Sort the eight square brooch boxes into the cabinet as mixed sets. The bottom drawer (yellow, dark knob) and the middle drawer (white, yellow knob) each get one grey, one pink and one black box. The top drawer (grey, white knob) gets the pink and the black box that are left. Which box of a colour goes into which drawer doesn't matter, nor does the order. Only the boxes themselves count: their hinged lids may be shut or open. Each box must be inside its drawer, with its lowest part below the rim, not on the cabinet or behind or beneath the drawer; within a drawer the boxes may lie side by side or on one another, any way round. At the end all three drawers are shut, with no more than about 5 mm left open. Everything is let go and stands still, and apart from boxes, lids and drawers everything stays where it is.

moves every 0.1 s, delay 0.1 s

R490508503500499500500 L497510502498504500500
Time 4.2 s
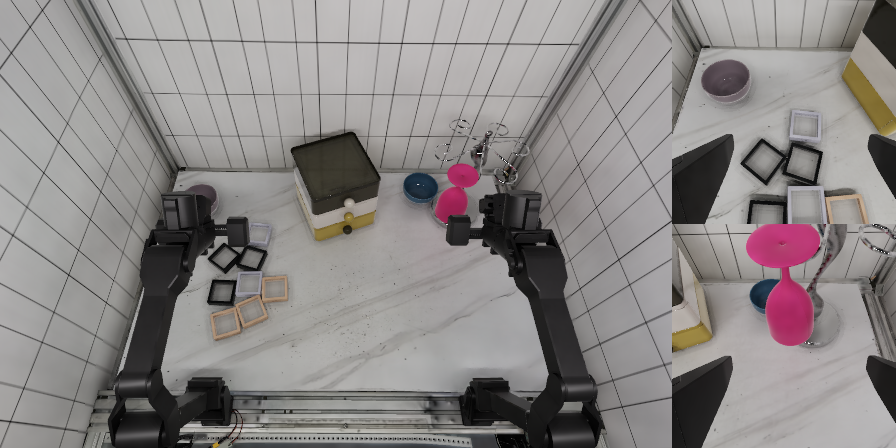C557 R578678367500565576600501499087 L427681367500566575600499501087

R480516506501497500500 L493520504496507501500
R465529511501494500492 L490537506493513501500
R455536514501493500492 L486547508491516502500
R448541515502492500494 L484554509490518503493
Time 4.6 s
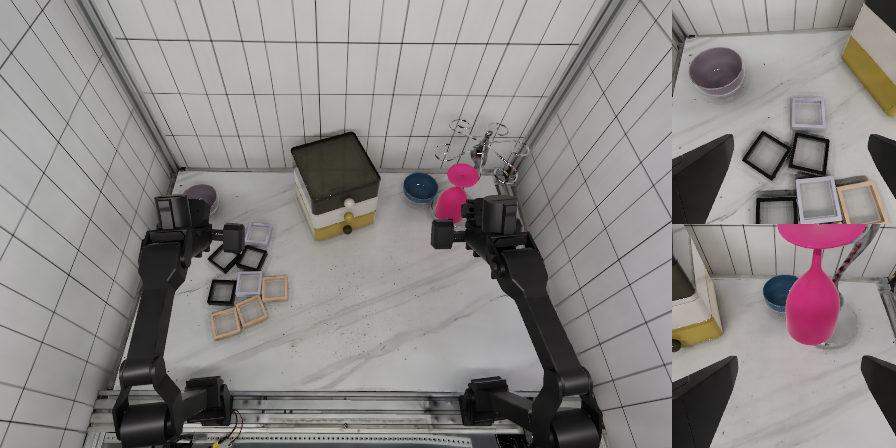C557 R568686370496564576600501505078 L424691368508571570599500489087

R449542515502493501500 L484555509490519504493
R448541515502492500493 L483556509490520504500
R448540516502492500500 L483557509489520505500
R448541515501492500492 L484553509491518506500
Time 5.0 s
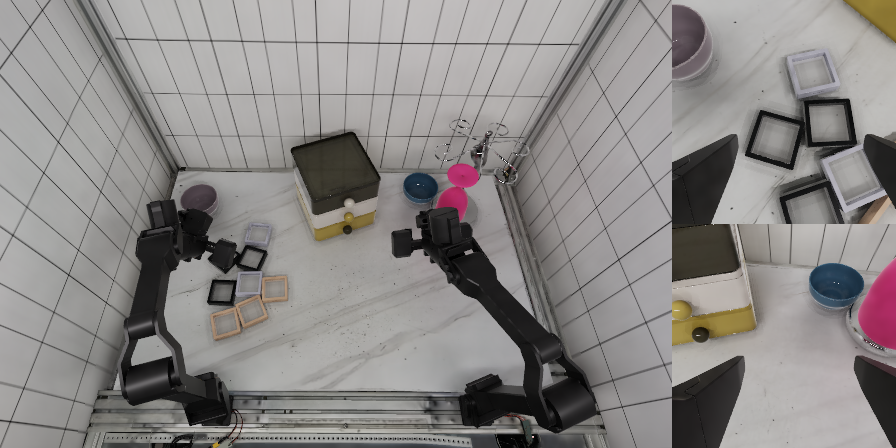C557 R548703376488563577599500515068 L417714372522581554593500462081

R449541515501492501500 L484550509492517506500
R448541514502492501492 L488537506494513504500
R448541515502492501500 L491525505496509503500
R449539514502493500493 L495511503498504502500
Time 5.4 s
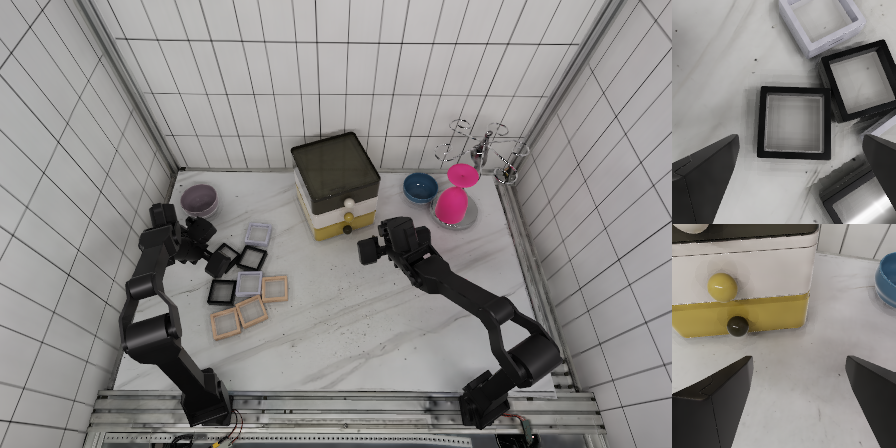C557 R527720382479561576596501526057 L412731374527588540582501443080

R450537514502493500500 L498503501
R462528511501494500495
R472520508501495501500
R488508505
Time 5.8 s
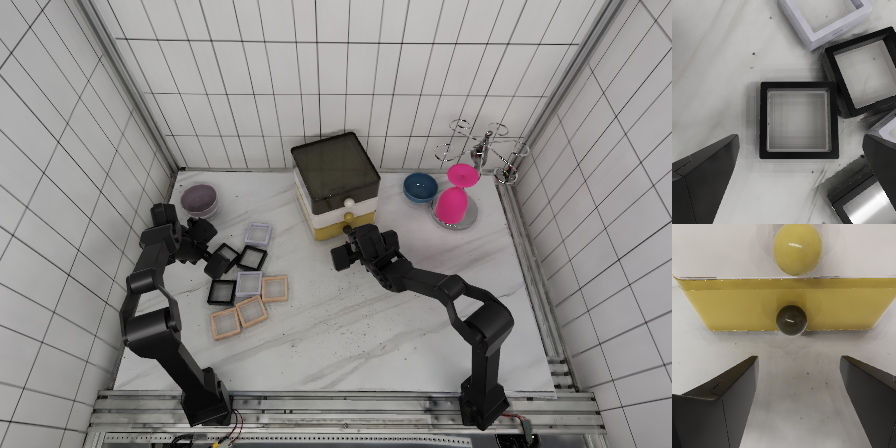C557 R510734386472560575594500534050 L411733374527588538581501441080

R495502501
R498499499
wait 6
R499506508
R498511516
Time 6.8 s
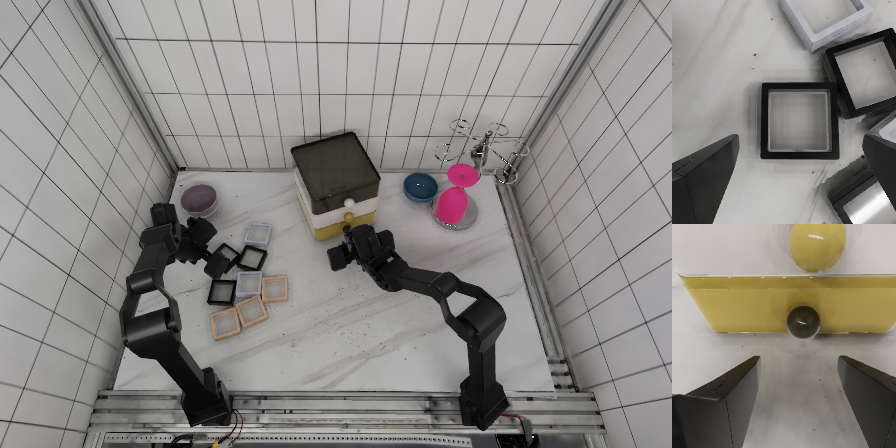C557 R508736388471560575593501536050 L411733375527588538581501441080

R495513522500500501500
R494512525
R494506522
R494501518
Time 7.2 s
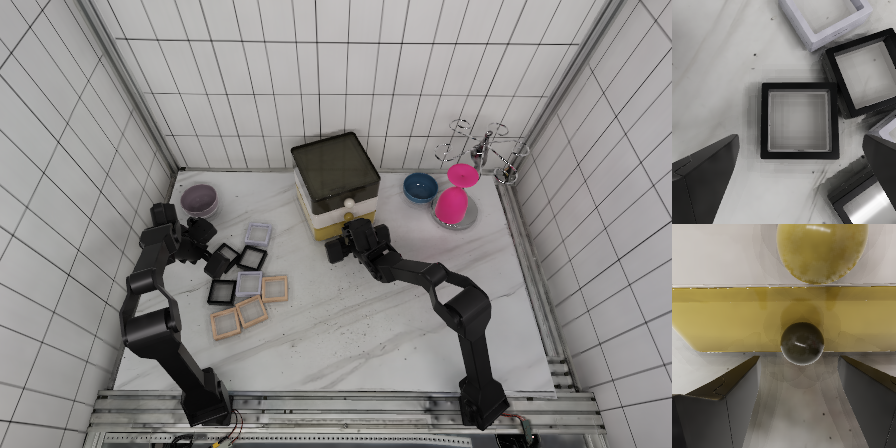C557 R506740396470559575593502536050 L411733375527588538581501441080

R497500510500500501473
R498501503500500501473
R500501500500500500487
hold
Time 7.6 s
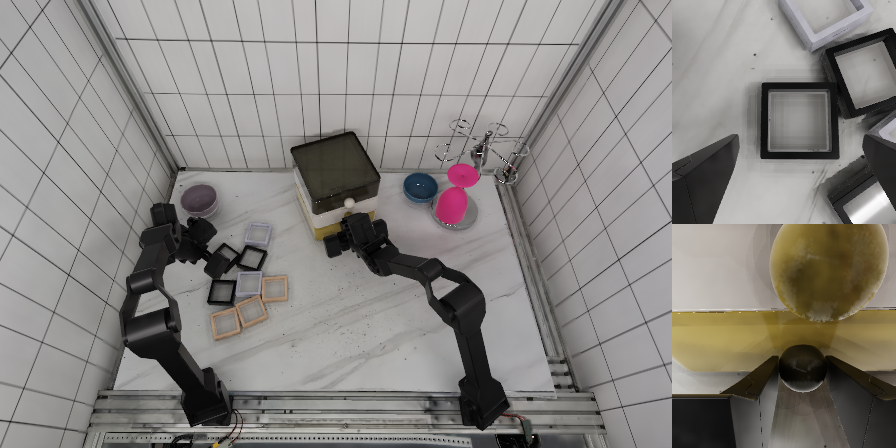C557 R505741400470559575593502536027 L411733375527588538581501441080

hold
hold
R500502499500500500506
hold
hold
